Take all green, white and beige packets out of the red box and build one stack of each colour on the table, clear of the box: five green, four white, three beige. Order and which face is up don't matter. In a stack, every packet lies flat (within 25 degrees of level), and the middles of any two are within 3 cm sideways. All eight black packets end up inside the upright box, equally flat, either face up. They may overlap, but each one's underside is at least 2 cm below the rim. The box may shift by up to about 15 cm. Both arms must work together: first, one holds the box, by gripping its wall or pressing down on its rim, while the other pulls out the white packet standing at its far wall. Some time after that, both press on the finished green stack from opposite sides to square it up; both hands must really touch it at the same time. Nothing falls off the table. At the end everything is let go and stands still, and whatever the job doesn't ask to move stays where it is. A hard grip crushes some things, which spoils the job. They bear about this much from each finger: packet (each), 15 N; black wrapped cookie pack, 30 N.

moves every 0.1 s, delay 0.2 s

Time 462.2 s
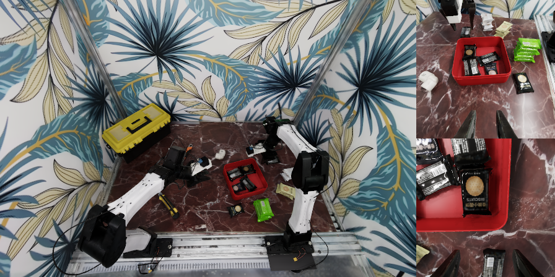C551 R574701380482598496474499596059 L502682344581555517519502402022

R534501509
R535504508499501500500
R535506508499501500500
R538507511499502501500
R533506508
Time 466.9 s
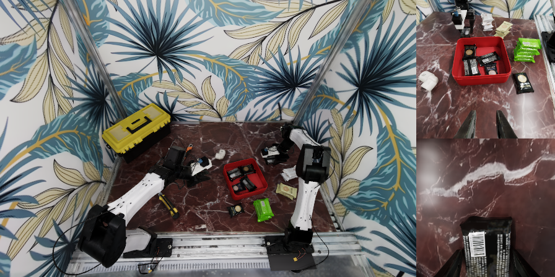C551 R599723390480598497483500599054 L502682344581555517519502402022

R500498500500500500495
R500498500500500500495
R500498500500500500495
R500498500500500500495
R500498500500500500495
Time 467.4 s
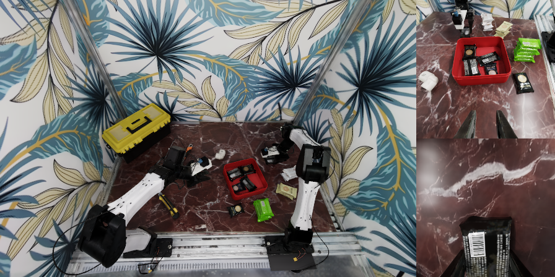C551 R599723390480598498484499599044 L502682344581555517519502402022

hold
hold
R500498500500500500508
hold
hold
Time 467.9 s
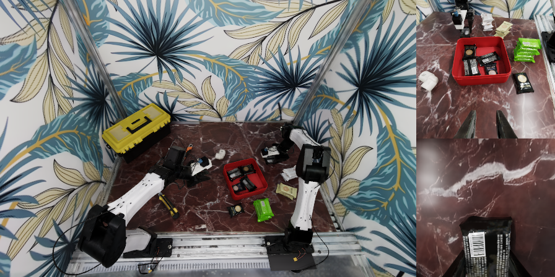C551 R599723390480598498484499599042 L502682344581555517519502402022

hold
hold
hold
hold
hold
hold
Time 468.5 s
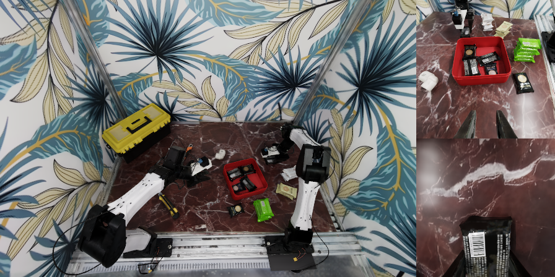C551 R599722390480598497484500599042 L502682344581555517519502402022

R500489501
R500478501
R498462499501506499500
R495451494500512499500
R485451483499519500500
R477454477500523499500
R478469479500520500500
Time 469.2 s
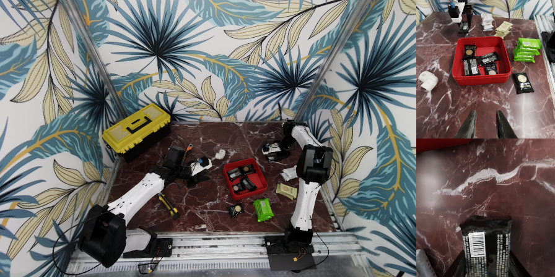C551 R599714390481598499489499599042 L502682344581555517519502402022

R472483476499519500500
R470493476499520500500
R470496475499520500500
R468491480503521499500
R469488483505522499500
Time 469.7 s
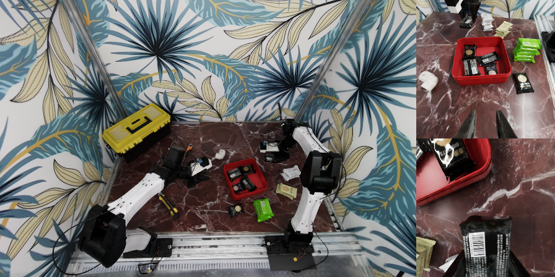C551 R590704378481598500512503599042 L502682344581555517519502402022

R472490483505522498500
R472490483504523498500
R471491482504524498500
R474493483504522498500
R473493482504523498500
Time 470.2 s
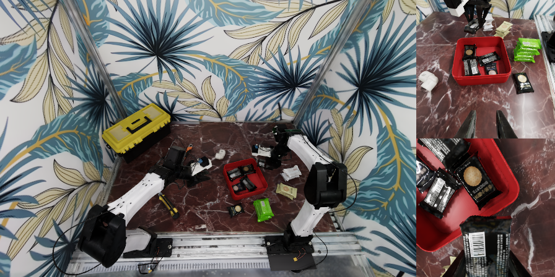C551 R577700367482598504533502594042 L502682344581555517519502402022

R473493482504524498500
R475494483504523498500
R476499484504525498500
R480503488504525498500
R483507491504524498500
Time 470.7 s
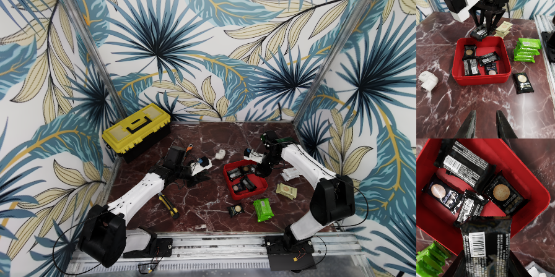C551 R566697356484599507551502586042 L502682344581555517519502402022

R490511498505521498500
R495512503506519498500
R497512507507515499500
R497510509507512499500
R497508509507510500500
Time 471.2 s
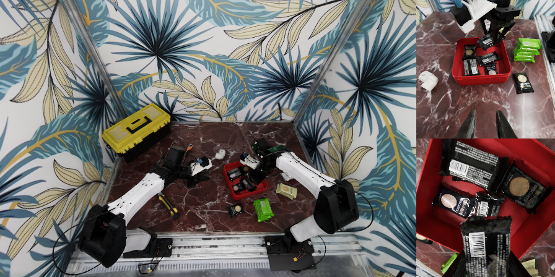C551 R559701349490599508570502571042 L502682344581555517519502402022

R496507509507509500500
R497508507507508500500
R496508507507507499500
R497505507507506499500
R497502509507505499500
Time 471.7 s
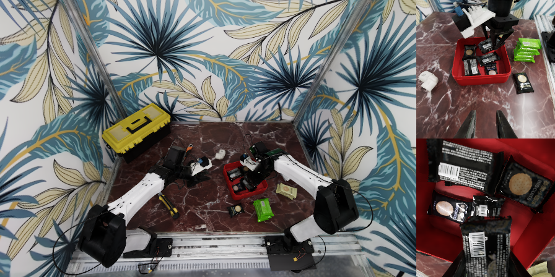C551 R559705348490599509577502563042 L502682344581555517519502402022

R498500509506503500500
R499500508506502500500
R499500507506502499500
R499500507506502499500
R499499506505501500500
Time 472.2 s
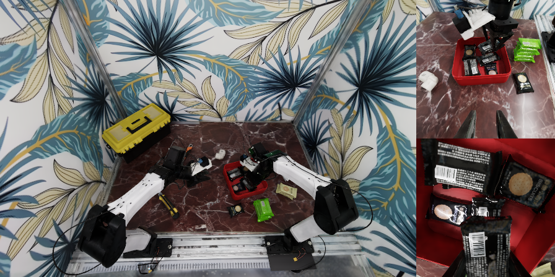C551 R558706348491599510579501561042 L502682344581555517519502402022

R499498505504501500500
R500499504
hold
hold
hold
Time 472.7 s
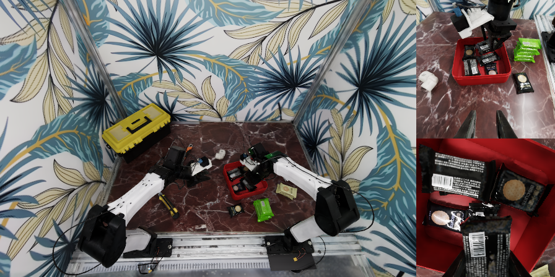C551 R558706350491598516580498559042 L502682344581555517519502402022

hold
R500509498
R500517498
R500524499
R498526501
R497523504
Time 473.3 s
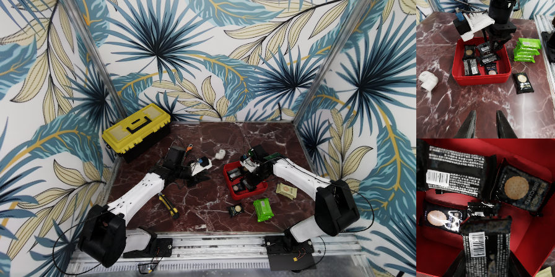C551 R558708350492598515580497559042 L502682344581555517519502402022

R498522504
R498517504
R498514504
R499511503
R499508502
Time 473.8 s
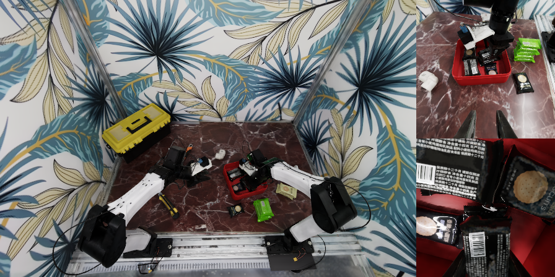C551 R558715349491598516580497560042 L502682344581555517519502402022

R500507500499499499514
R500507500498499499514
R501507499498499499508
R501507499
R500505499
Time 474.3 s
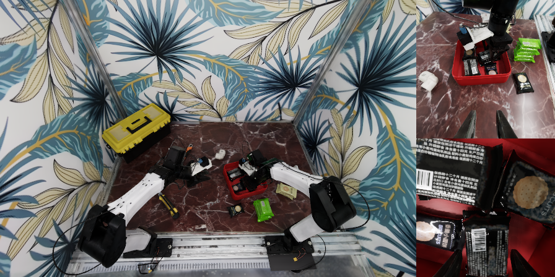C551 R558716350491598518580497560055 L502682344581555517519502402022

R500503499
R500487499
R500472500
R498453498500498500500
R497438496501496500500
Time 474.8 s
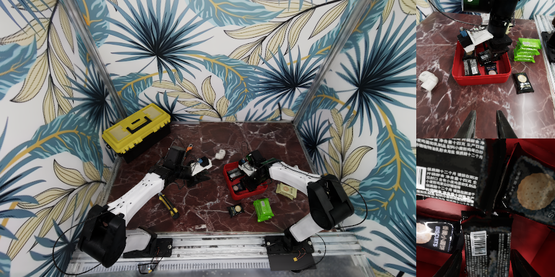C551 R558718350492598516580497560055 L502682344581555517519502402022

R495445484500489497500
R494460470497483493500
R493479459494478490500
R492487458493477489500
R490489461495476490500
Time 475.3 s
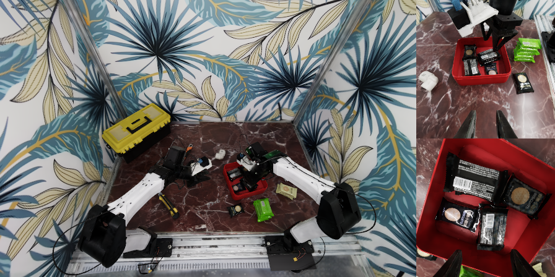C551 R554701347492598516573495569055 L502682344581555517519502402022

R488488465497477491500
R487489466498477492500
R486489466498477492500
R486490467498477492500
R486491467498477492500
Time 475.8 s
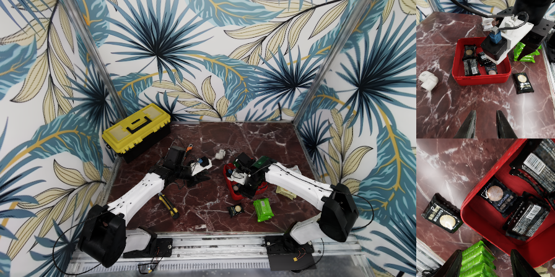C551 R548700332501600507546493589055 L502682344581555517519502402022

R487496471498478491500
R489501473497478490500
R491508479497478489500
R493512483497477489500
R495517491497478490500
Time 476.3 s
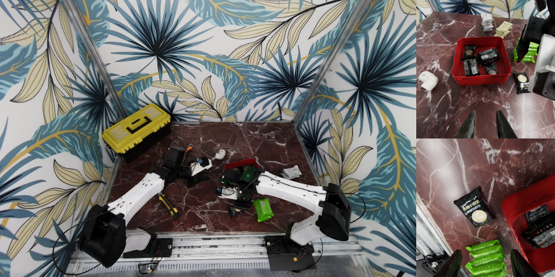C551 R541700320507600507518492598055 L502682344581555517519502402022

R496518496497480492500
R497517500498483494500
R497514501499485496500
R499513500499487496500
R501512500499489496500
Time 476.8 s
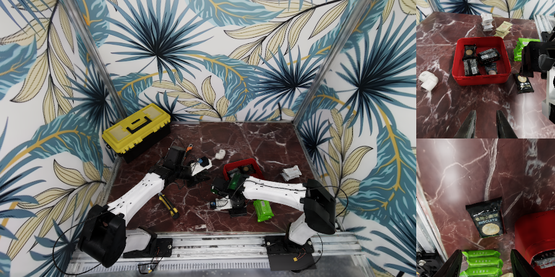C551 R538708316517598506489496599055 L502682344581555517519502402022

R502511500499491496500
R502509500499492496500
R502508500499492496500
R502509499498493496500
R503507499498494497500
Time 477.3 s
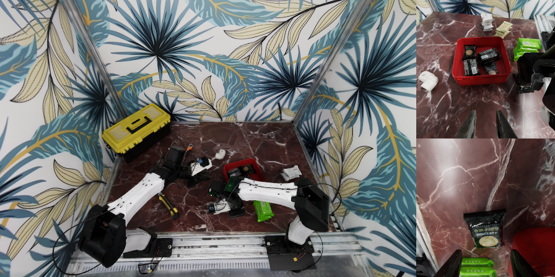C551 R536713317519598507478497597055 L502682344581555517519502402022

R504505498499496497500
R504502498499497497500
R504500498499498497500
R504500498499498497500
R504499498
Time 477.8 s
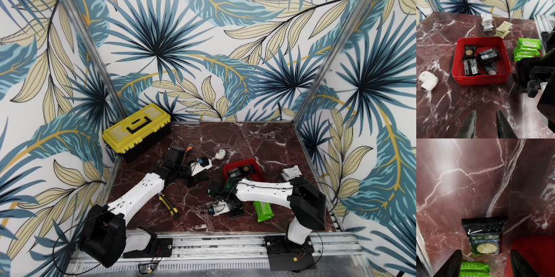C551 R536715317520598507473498596055 L502682344581555517519502402022

R504499498
R504499498
R504499498
R503499498
R502499499
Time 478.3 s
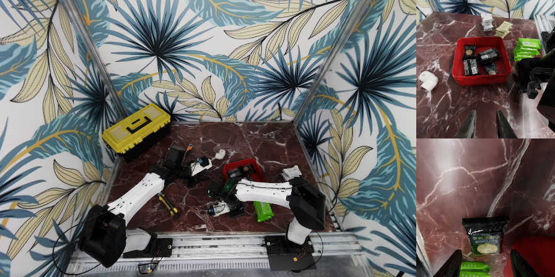C551 R536715317521598508471499596055 L502682344581555517519502402022

hold
hold
hold
hold
R498503501498501502500
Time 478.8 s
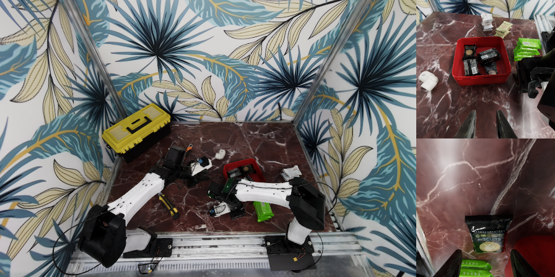C551 R537715317522597507471500596055 L502682344581555517519502402022

R497505502496501502500
R497505502496501502500
R497507501497501503500
R495507502499501504500
R495507502499501504500
R497509501499502503500
R498512500499502502500
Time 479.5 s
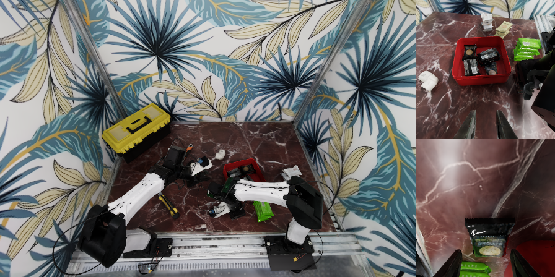C551 R537716317523597505470502595055 L502682344581555517519502402022

R499511500498502502500
R499511500499502502500
R498511500499502503500
R499510500499502503500
R499509500499502503500
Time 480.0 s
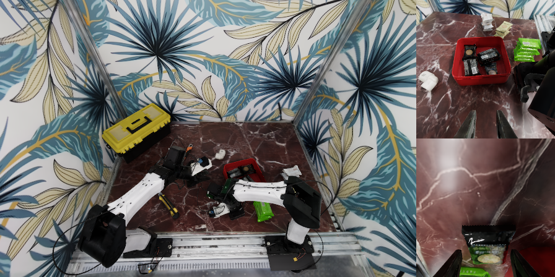C551 R537718317523597506469502595055 L502682344581555517519502402022

R498506500499502503500
R498505500499502502500
R498505500499502502495
R499504500498502502495
R499504500499502502495
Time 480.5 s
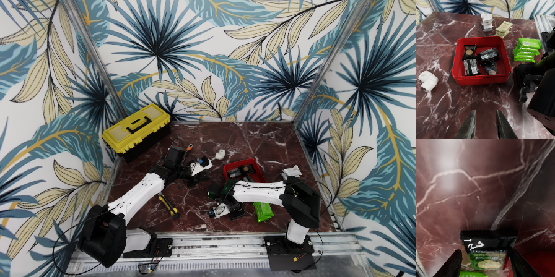C551 R537720317522597506469501595055 L502682344581555517519502402022

R500502500499501501495
R500501500499501501495
R500500500499501501495
R500500500500500500495
R500500499500500500495
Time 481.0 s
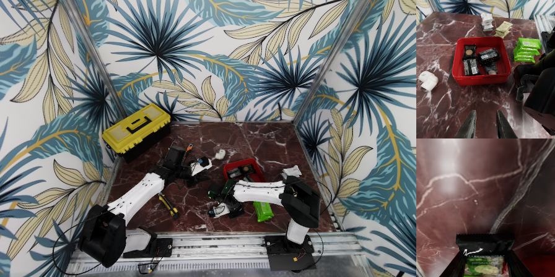C551 R537721317521598504471502596045 L502682344581555517519502402022

R500500499500500500495
R501500499500500500495
hold
hold
hold
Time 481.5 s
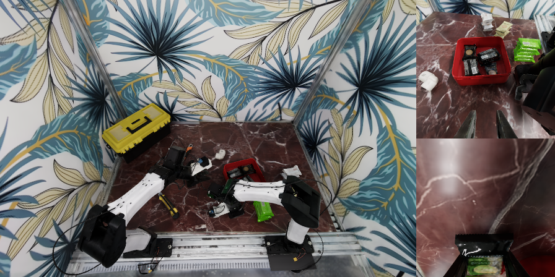C551 R536721317520598504471502596040 L502682344581555517519502402022

hold
hold
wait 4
R501488500500500499495 L490497497
R501477500500500499508 L480494494
R500463500 L476492492
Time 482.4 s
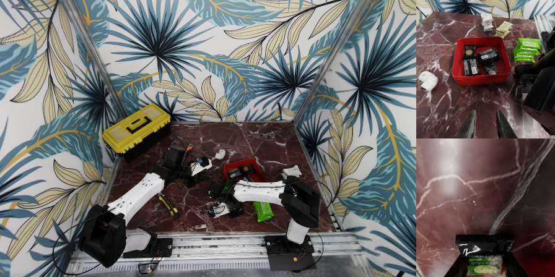C551 R537721317520598504471502596039 L502682344581555517519502402022

R498450503 L477491488
R497443504 L481492486500503499500
R500455502 L487495487499504500500
R505462511501499499500 L486495487499503500500
R509466521500498498500 L484493487499503499500
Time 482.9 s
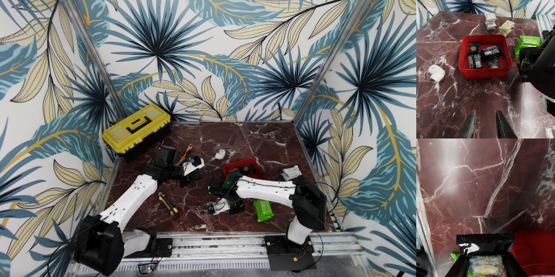C551 R536711318520598504471502596038 L494679344581555520522502403022

R508464530501497499500 L481490489
R508473539502497499500 L488490490501503499500
R510485541502495498500 L495492491501504499500
R511495542501495496500 L500493493501504499500
R508498535501494496500 L500493494500503498500
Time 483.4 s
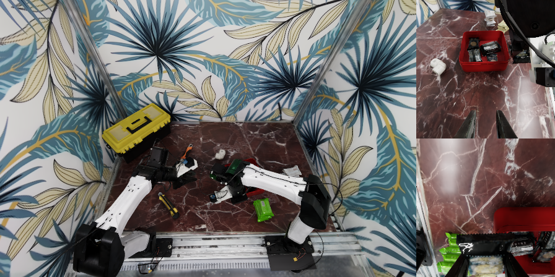C551 R537698327518598504473501596038 L487678341580556519522501403022

R504503528502494497500 L501493496
R502506522502494498500 L500493497
R500509521503496499500 L500494498
R498511521503497500500 L500495499
R498510520504497500500 L500497499
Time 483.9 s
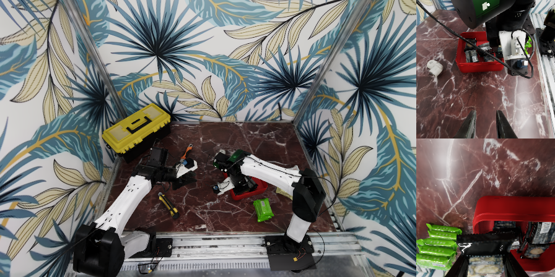C551 R541700337521598504470503595038 L487677340581556517520501402022

R498509517503497500500
R499508515503498499500
R499508515503498499500
R500508514503498499500
R500507514502498499500
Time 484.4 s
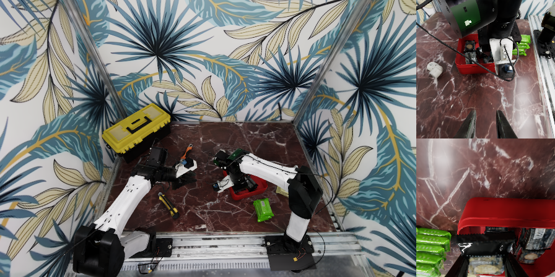C551 R540703341520598505468502595038 L487676339582555516519501402022

R500505512
R499503510
R498501509503499500500
R498500508503499500500
R499500508
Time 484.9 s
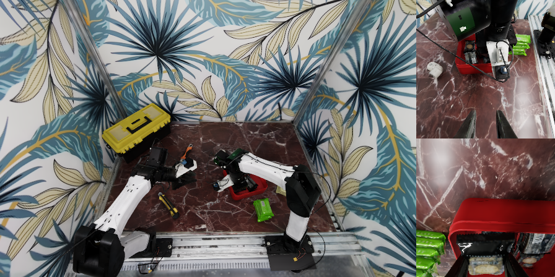C551 R541705342520598505468502595038 L487676339582555517519501402022

R499500507
R499500505
R499500504
R498498503
R498498502
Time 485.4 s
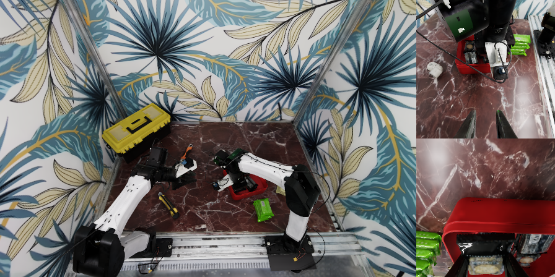C551 R541706344521598507467500594038 L487676339582555517519501402022

R498498501
hold
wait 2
R501509500
R503520500
R504527499
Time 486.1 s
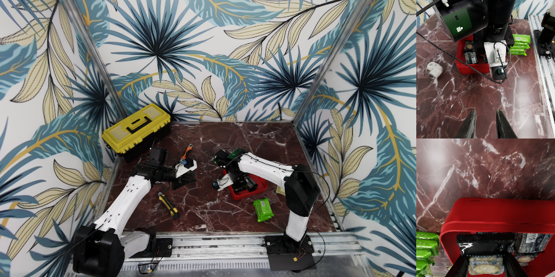C551 R540706345520598508467499594038 L487676339582555517519501402022

R506530497
R503525498
R501519499
R501512499
R502509498
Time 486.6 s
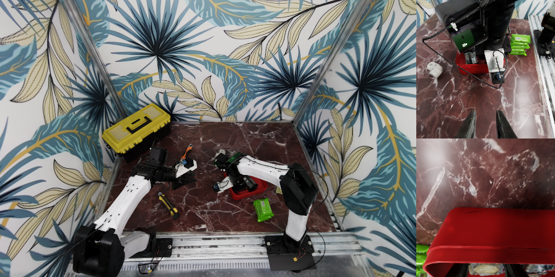C551 R541713344521598508467499594038 L487676339582555517519501402022

R504507497499500499514
R504506496498500498510
R505506495
R505506495
R505505496
